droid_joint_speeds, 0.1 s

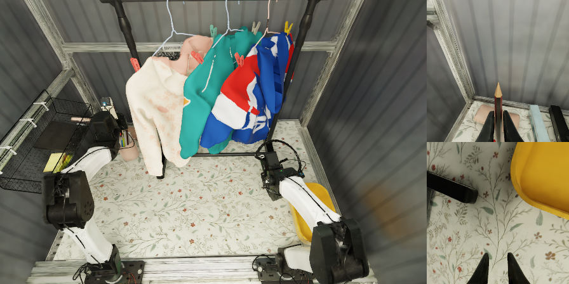R joints 10 75 49 -45 17 80, 277 -302 98, 35 -23 -91, -90 -34 -27, 22. L joints 3 104 75 19 -11 1, 563 371 266, 95 25 -17, 24 -97 -6, 8. Camera -125 -58 889, 64 0 -77, -2 -100 -1

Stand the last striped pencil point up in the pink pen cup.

[0.00, 0.00, 0.00, 0.00, 0.00, 0.00, 0.76, 0.01, 0.07, -0.40, 0.48, 0.01, 0.00, 1.00]
